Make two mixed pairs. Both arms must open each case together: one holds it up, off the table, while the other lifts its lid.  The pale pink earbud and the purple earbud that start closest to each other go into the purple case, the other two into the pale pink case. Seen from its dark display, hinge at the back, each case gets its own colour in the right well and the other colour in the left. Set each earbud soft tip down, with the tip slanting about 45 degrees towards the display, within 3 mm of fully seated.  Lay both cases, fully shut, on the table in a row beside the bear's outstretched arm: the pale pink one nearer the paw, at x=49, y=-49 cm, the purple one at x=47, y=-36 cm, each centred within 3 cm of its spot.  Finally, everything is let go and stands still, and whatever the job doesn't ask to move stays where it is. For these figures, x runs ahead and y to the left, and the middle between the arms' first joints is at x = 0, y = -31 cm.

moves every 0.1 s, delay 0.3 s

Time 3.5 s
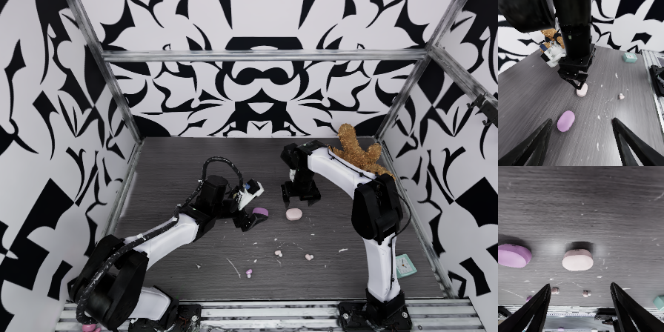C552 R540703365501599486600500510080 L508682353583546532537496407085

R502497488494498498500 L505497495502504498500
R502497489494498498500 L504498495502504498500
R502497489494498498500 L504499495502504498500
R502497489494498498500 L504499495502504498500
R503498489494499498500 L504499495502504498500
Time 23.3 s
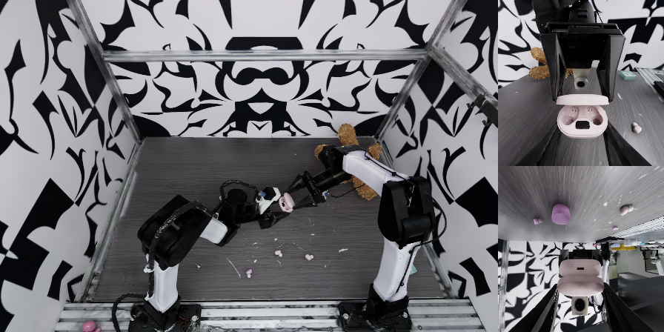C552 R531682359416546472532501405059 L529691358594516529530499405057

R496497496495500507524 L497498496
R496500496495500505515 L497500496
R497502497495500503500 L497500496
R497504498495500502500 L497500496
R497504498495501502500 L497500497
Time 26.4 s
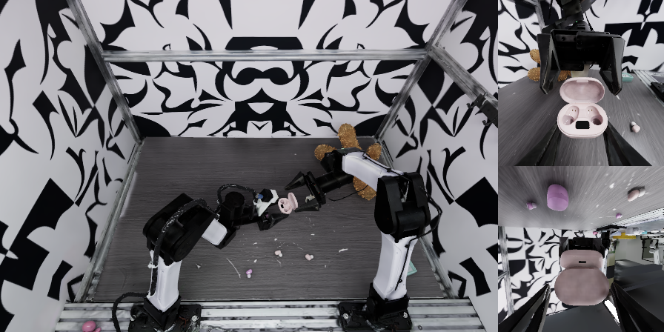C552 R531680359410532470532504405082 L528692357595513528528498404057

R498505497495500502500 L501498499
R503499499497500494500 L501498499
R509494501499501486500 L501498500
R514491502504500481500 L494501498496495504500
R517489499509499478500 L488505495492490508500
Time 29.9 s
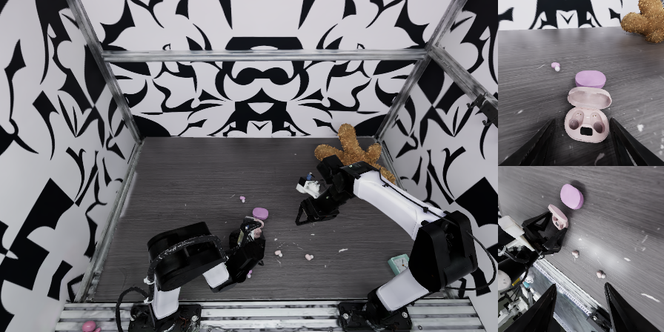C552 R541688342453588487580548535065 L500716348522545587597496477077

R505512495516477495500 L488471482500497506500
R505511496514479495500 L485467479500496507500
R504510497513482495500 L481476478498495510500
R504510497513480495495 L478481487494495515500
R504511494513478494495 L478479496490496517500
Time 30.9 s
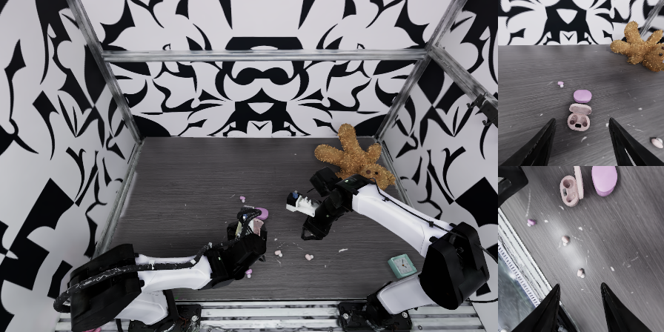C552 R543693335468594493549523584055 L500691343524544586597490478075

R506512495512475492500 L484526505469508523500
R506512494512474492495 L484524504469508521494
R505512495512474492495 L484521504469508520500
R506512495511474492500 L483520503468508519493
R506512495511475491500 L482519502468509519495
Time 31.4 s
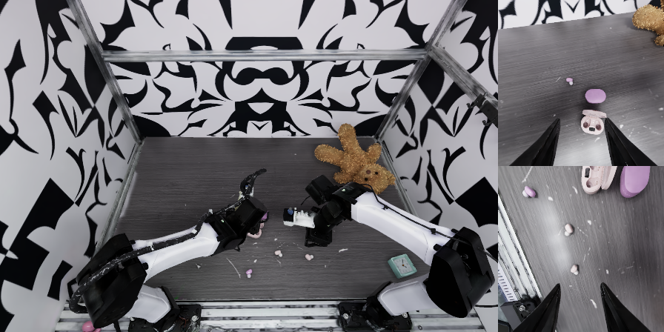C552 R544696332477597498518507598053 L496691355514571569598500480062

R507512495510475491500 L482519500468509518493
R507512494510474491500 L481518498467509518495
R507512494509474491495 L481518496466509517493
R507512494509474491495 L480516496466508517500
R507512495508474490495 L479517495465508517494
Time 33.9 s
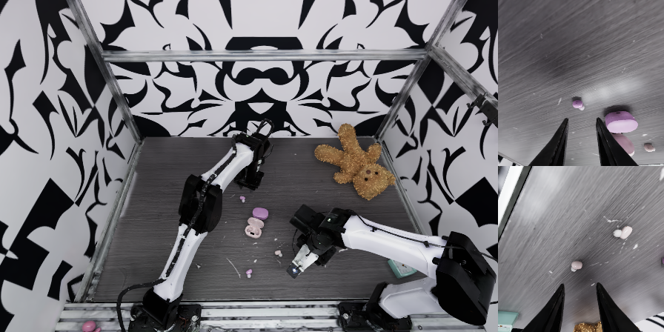C552 R547705324499599511430491571043 L495707385495600502592505462040

R507510498500500496500 L488509482490501507500
R507510498500500496500 L487509482490501508500
R507510498500500496500 L487509482490501508500
R506508499500500497500 L487509482490501508500
R503505500 L488510482490501507500
R501503501 L488510482490501507500
L489509482491501507500
L489506483491501506500
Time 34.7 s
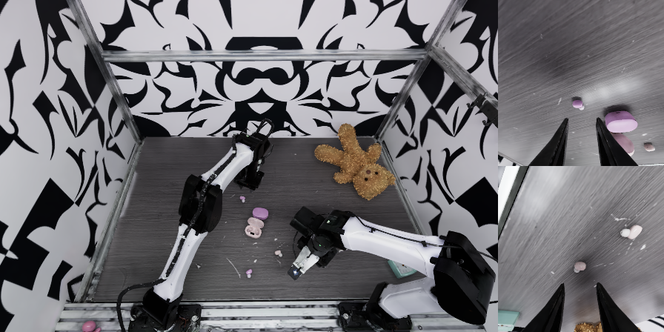C552 R548707323501599511430493571043 L495707385495600502592505461040

R501502500 L489505484492501506500
R501502499 L489505484492501506500
L489505484492501506500
L489505484492501506500
L489505484492501506500
L489505484492501506500
L489505484492501506500
L490505486492501506500
L492505488494501505500
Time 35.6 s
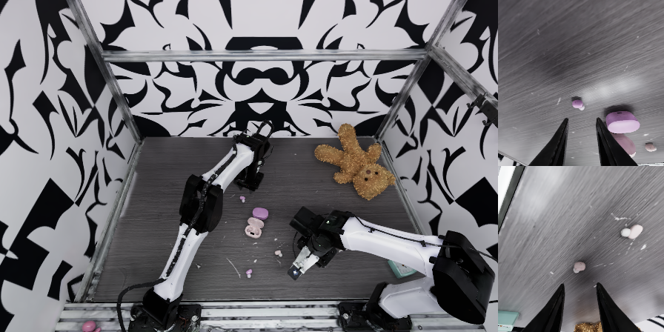C552 R548708323501599512429492570043 L495708384494600500592506461040

L494502493496501503500
L495499495498501502500
L496499495
L496499496
L496499496
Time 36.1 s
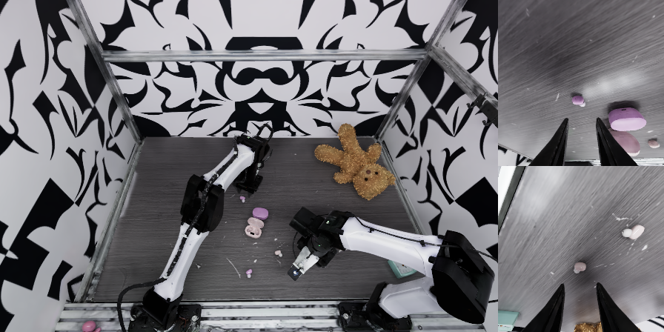C552 R548708323501599512429493570043 L493709381491599495592506460040

R500509502500497500500 L496499496
R500517502500495500500 L496499496
R500521503500493500500 L496499496
R497515505501494501500 L496499496
R495511506502495502500 L497499497
R495509507502497502500 L497499498
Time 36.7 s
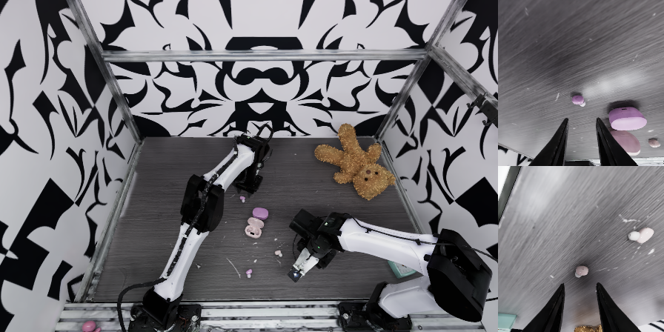C552 R549711322503599511428495569043 L493709381491599495591506460040

R497509505 L498499498
R498507504 L498499499
R498506504 L498499499
R499506503 L498499499
R499508503 L498499499
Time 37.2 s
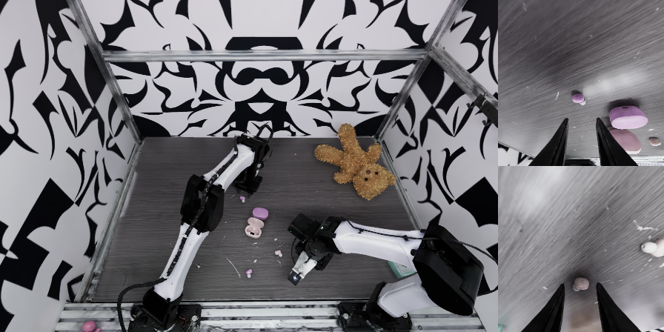C552 R548717323502599511424494565043 L493709380490599494591506460040

R499506503
R499504503
R499501503 L498499499
R499500503
R500499503
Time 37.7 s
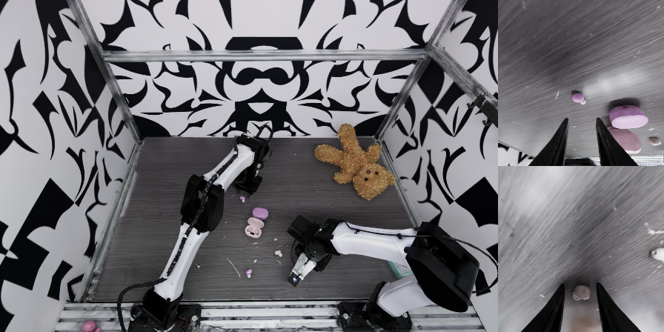C552 R548719323502599511424494565043 L492709380490599493591506460040

R500499502 L499498500
R500500502 L499498501
R500500502 L500498501
R501500502 L500497501
R501500502 L500497501
L500497501
L500497501
R501499502 L500497501
L500497501
L500497501
L500497501
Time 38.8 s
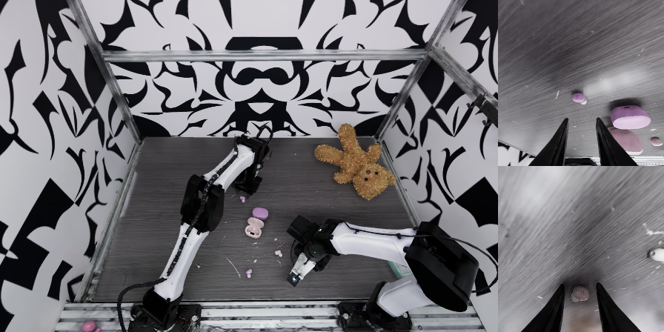C552 R548720323501599512424493565043 L492710380489599493591507460040

L500497501
L500497501
L500498501
L500498501
L500498501
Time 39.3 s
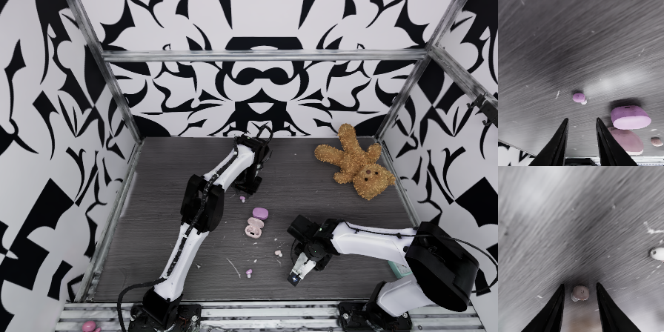C552 R548720324501599512424494565043 L492710380489599493591507460040

L501498501
L501498500
L501498500
L501498501
L501498500
R499500501500500501495 L501498500
R499500501500500501495 L501498500
R499500500500500501494 L501498501
R499500499500500500494 L501498500
R499500499500500500494 L501498500
R499500499500500500494 L501498500
R499500499500500500494 L501498500
R499500499500500500494 L501498500
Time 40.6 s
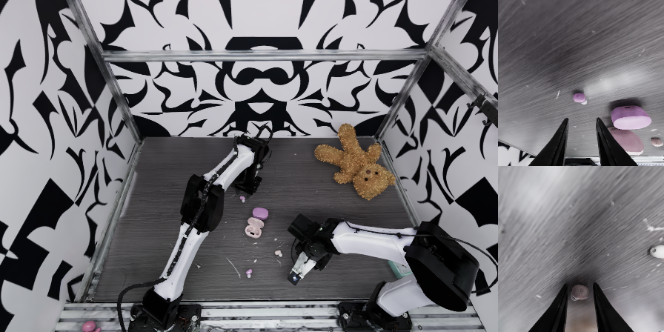C552 R548720324501599512424493565034 L492710380489599493591507460040

R499500499500500500494 L501498500
R499500499500500500494 L501498500
R499500499500500500494 L501498500
R499500499500500500494 L501498500
R500500500500500500494 L501498500
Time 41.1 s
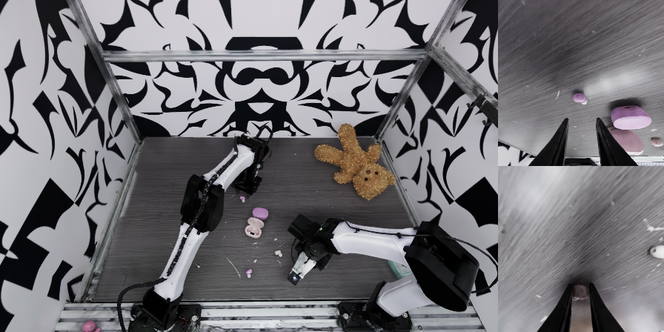C552 R548720324501599512424493565023 L492710380489599493591507460040

R500500500500500500495 L501498501
R500500500500500500495 L501498500
R500500500500500500507 L501498501
R499500500 L501498500
R496481502501500502500 L501498501
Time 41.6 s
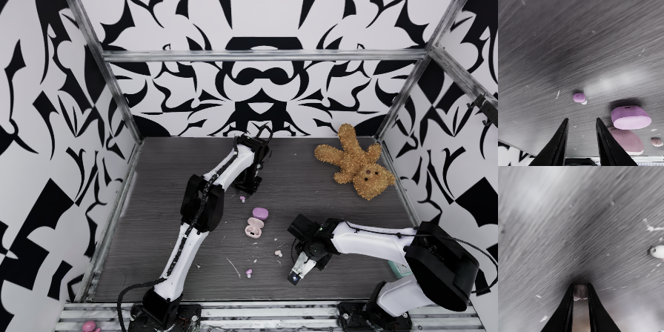C552 R548720324501599512424493565020 L492710380489599493591507460040

R493462505502501504500 L501498500
R485459509502507510500 L501498501
R478463512501512516500 L501498501
R478478509498516518500 L501498500
R478486508496518520500 L501498500
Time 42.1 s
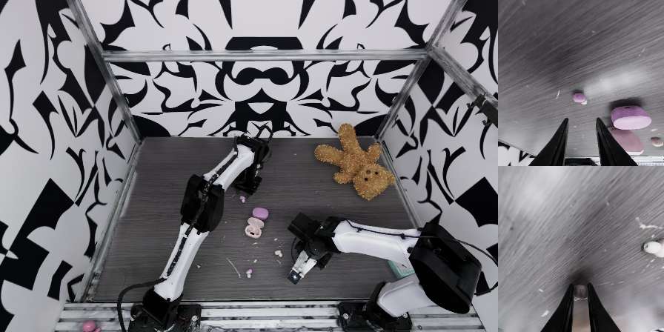C552 R548718324501599512424493565020 L492710380489599493591507460040

R473487511497519523500 L501498501
R469485514499519526500 L501498500
R467485515499519527500 L501498501
R467486514498518527500 L501498501
R467486514497518528500 L501498501
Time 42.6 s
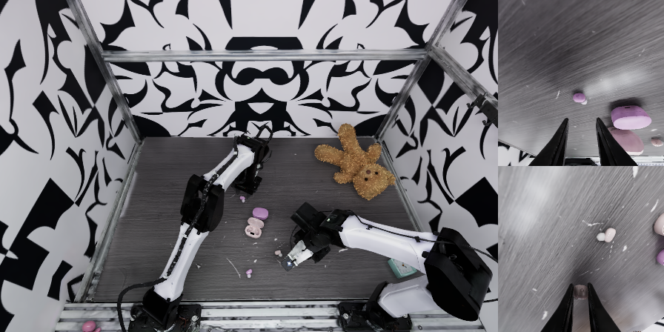C552 R541710328485598512440481578020 L492710380489599493591507460040

R466485515496518529500 L501498501
R466484515495517529500 L501498500
R465482517495517530500 L501498500
R464482517494516530500 L501498501
R464483517493515530500 L501498501
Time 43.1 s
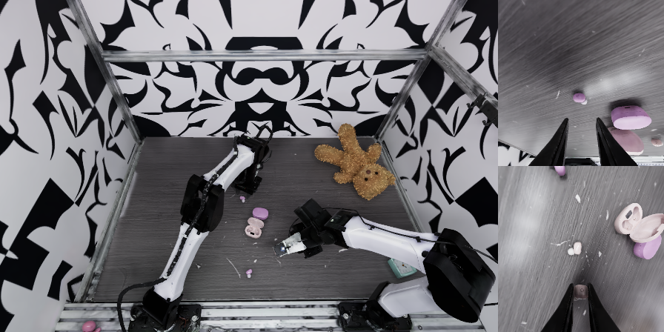C552 R534709331466593514463473589020 L492710380489599493591507460040

R464484517492514530500 L501498501
R465483517492514530500 L501498500
R465482517491513530500 L501498501
R464479518491513530500 L501498501
R465478518492511530500 L501498501
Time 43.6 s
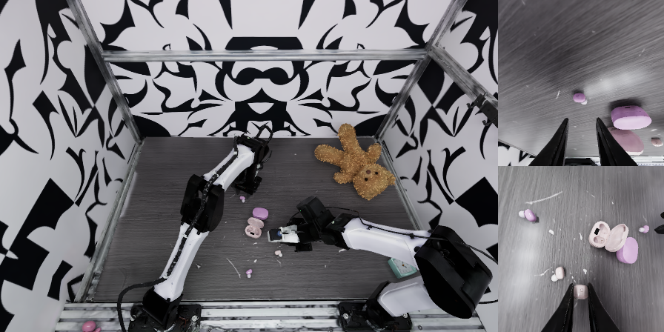C552 R524708336443580516492476597020 L492710380489599493591507460040

R469478517493510528500 L501498501
R473478515494508525500 L501498500
R477480514496506522500 L501498500
R480482512498504519500 L501498500
R483486510499503517500 L501498500
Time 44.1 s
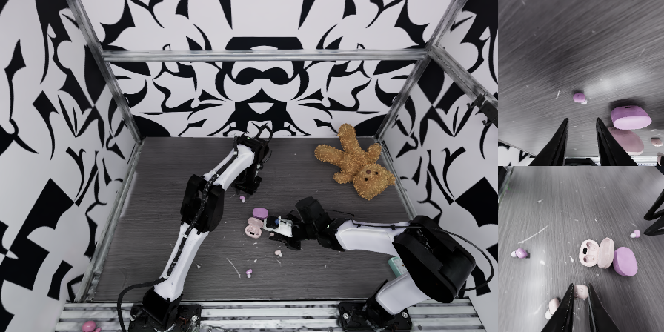C552 R516708339428567516512489599020 L492710380489599493591507460040

R484487510499502515500 L501498500
R485488510500502515500 L501498500
R487486509501501513500 L501498500
R490484507502500511500 L500498500
R491482507503499509500 L500498501
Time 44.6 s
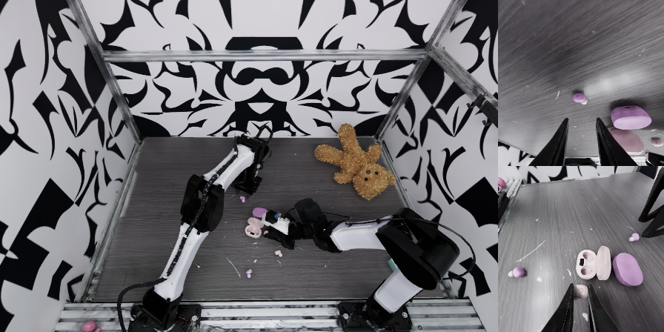C552 R512709341420558517521499598020 L492710380489599493591507460040

R492483506504499508500 L500498501
R493485506504499508500 L501498500
R493485506504499507500 L501498501
R494486505503499507500 L501498500
R494487504503499506500 L500498501
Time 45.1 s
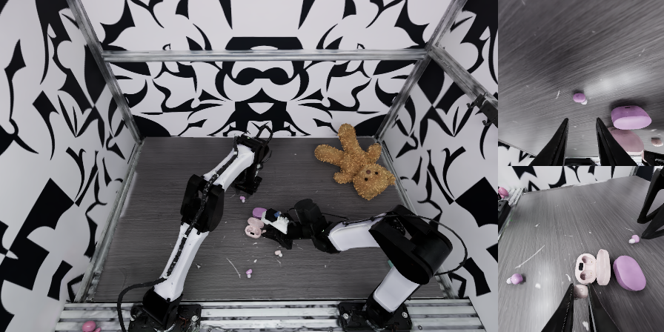C552 R510709342418554518523502597019 L492710380489599493591507460040

R495487504503499506500 L500498501
R495487504503499506500 L500498501
R495487504503499506500 L501498500
R495487504503499506500 L501498500
R494487504503499506500 L500498501
R495487504503499506500 L500498501
R495488504503499506500 L500498501
R496490503503499505500 L501498500
R496490503503499505500 L501498500
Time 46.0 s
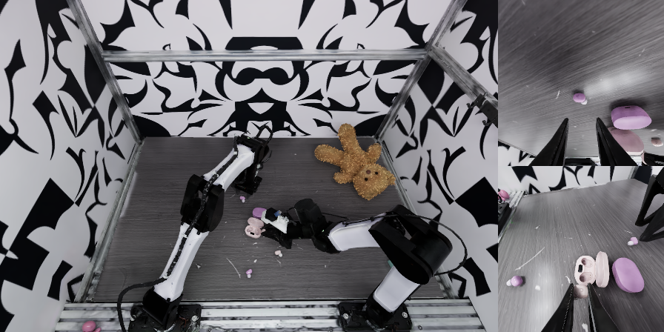C552 R509708342417553518523502597019 L492710380489599493591507460040

R496491503502499504500 L501498501
R496491503502499504500 L500498501
R496491503502499504500 L500498501
R496491503502499504500 L501498500
R496491503502499504500 L501498500
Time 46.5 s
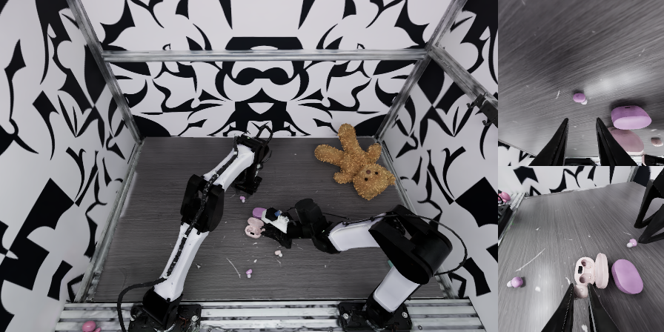C552 R509708342416552519523502597019 L492710380489599493591507460040

R496491503502499504500
R497492504502499504500 L500498501
R497493503502499503500 L500498501
R498496502
R498497501 L501498500
R498498502 L501498501
R498498502
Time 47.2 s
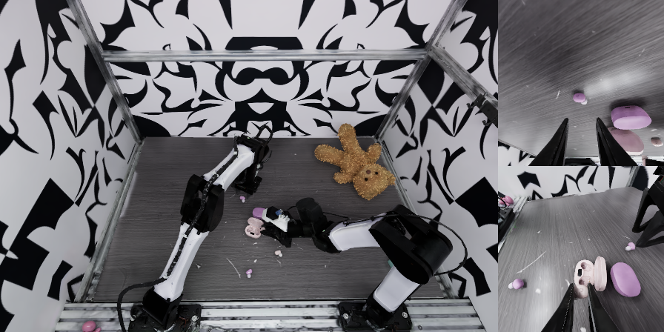C552 R509706343415549518522501598019 L492710380489599493591507460040

R498498502
R492501505501505501500
R488503507500509502500
R485504509500513502500
R485503509500513502500
R490499509501511502500
R495500510502508501500
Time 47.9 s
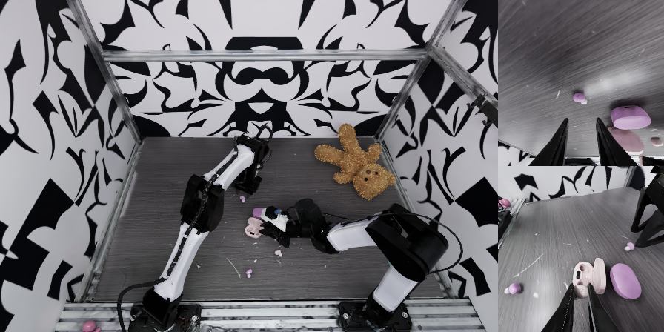C552 R507707344415549521525503597019 L492709380489599493591507460040

R497502509502506501500
R497505507502504501500
R497507505502504501500
R496505505503503501500
R497502504503502501500
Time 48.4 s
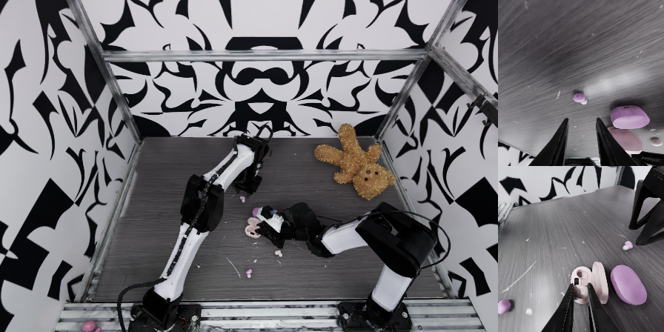C552 R504709345417548528534504594019 L492709380489599494591507460040

R497500502503502500500
R497498501
R497498501
R498498500
R498498501
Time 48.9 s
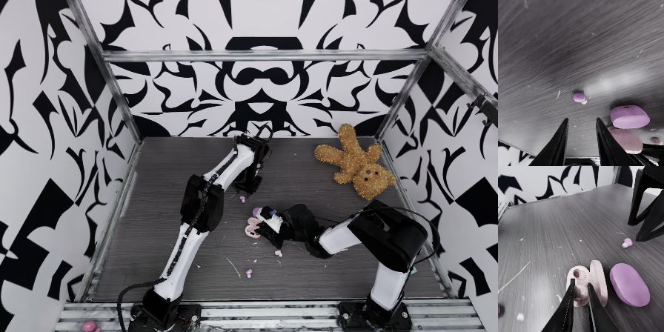C552 R504711346417547530536504593019 L492709380489599494591507460040

R498498501
R498498500
R498498500
R498498500
R498498500
R498498500
R498498500
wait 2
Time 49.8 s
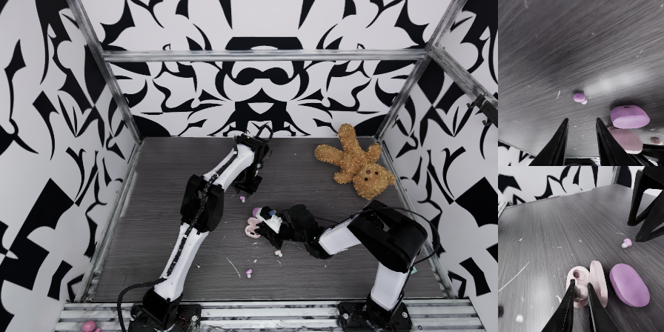C552 R504711346417548530536503593019 L492709380489599494591507460040

hold
hold
hold
R500502500 L498509504500497500500
R500503499 L497515507500495500500
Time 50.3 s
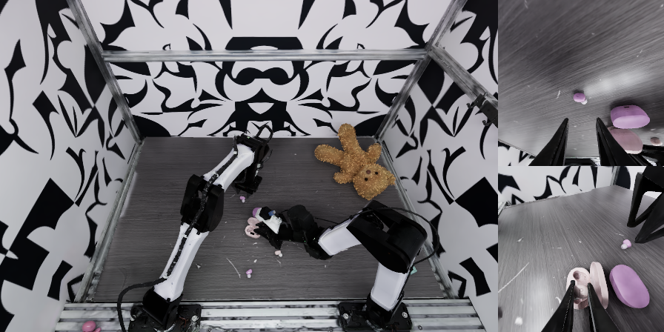C552 R504711346418547531537502593019 L492709380489599494591507460040

R500505499 L497520510500494500500
R500506498 L497522511500493500500
R500509499 L497527509499494501500
R500509499 L498531506498495501500
R500509500 L499532504498497501500
R500507499 L499529503498497501500
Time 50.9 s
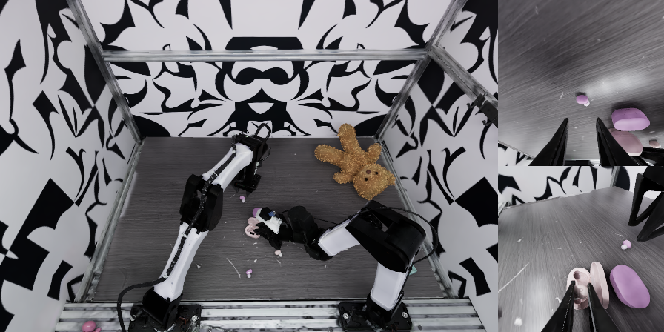C552 R503711346417546532537502593019 L491709382490599495593507463040

R500506499 L498530501497497501500
R500507499 L497531500497497502500
R501509500 L497533499496498502500
R501509499 L497532498496498502500
R501507499 L497529499497498502500
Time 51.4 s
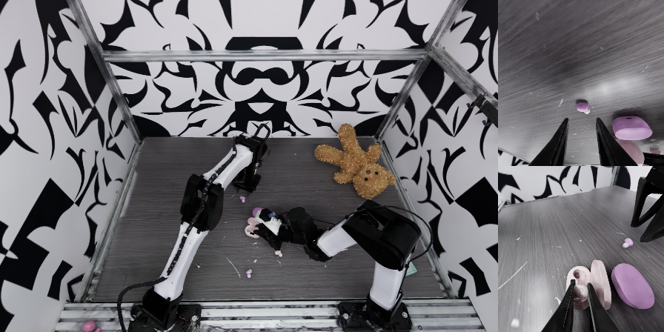C552 R503713346417546532537501593019 L492712384491600496593507464040

R501505500 L497527498496498502500
R500504500 L497525499497498502500
R500504500 L497523499497498501500
R501504500 L497523499497498502500
R501504500 L497523498496498502500
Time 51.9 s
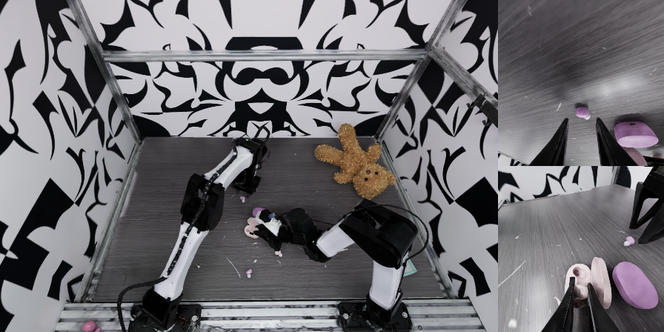C552 R503714346417546532537502593019 L492714384491599496593507465040

R501504500 L497522498496498502500
R501504500 L497522498497498502500
R501504500 L497522498497498502500
R500504500 L497521498497498502500
R500503500 L497521498497498502500
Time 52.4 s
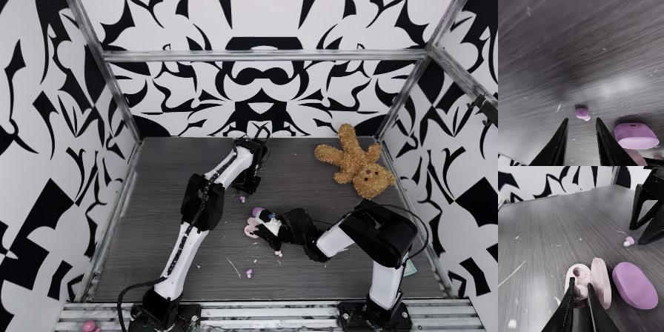C552 R503714346417546532537502593019 L492715384491599496593507465040

L497521498497498502500
L497521498497498502500
L497521498497498502500
L497521498497498502500
L496520498497498502500
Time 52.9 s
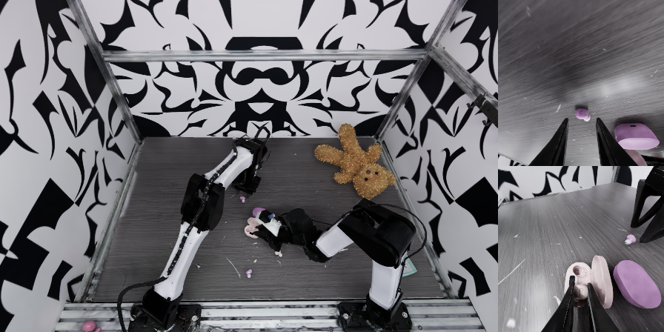C552 R504715346418547532537502593019 L492715384491599496593507465040

L497515498497499501500
L498507500
hold
hold
hold
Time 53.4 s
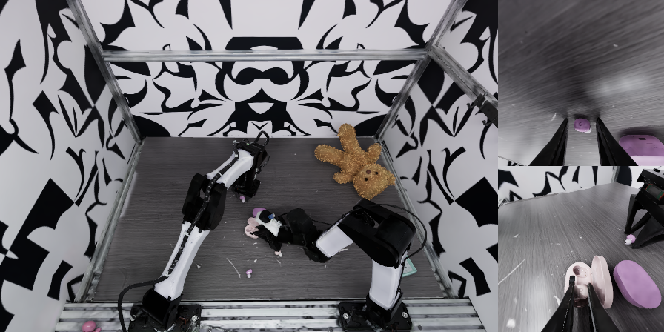C552 R504715346418547532537502593019 L491720383489599493594508466040

hold
L500500501500500500495
L500500501500500500495
L500500501500500500494
L500500500500500500494
L500500500500500500494
L500500500500500500494
